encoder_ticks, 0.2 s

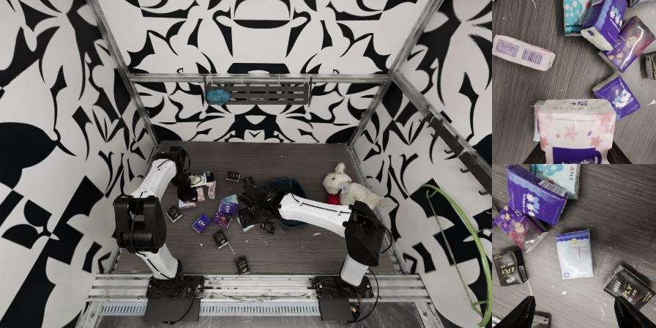R joints 58 103 77 -44 4 37, 230 33 106, 23 25 -94, 36 -92 -15, 72. L joints 1 98 79 -69 14 74, 318 271 130, 4 -23 -97, -96 -29 3, 41. Camera -124 64 897, 62 -1 -78, 0 -100 1
2707,3221,2924,1548,2090,2465,72,2056,3159,2947,1267,2202,2892,41

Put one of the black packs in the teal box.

2822,3396,3151,1406,2144,2491,71,2194,3232,3012,1244,2215,3098,35
